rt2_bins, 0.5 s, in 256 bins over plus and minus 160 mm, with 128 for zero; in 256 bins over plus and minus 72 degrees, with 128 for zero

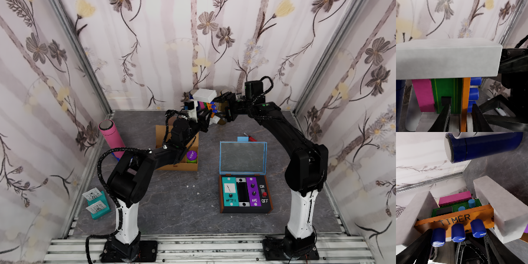R 507 -33 278, 40 82 -40, -34 -27 -90, 66. L 497 4 260, 79 -60 12, -60 -72 34, 28. Camera -116 62 882, 62 -2 -78, -1 -100 1

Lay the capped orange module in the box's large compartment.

0 128 128 128 128 128 128 116 128 128 128 128 128 128 188
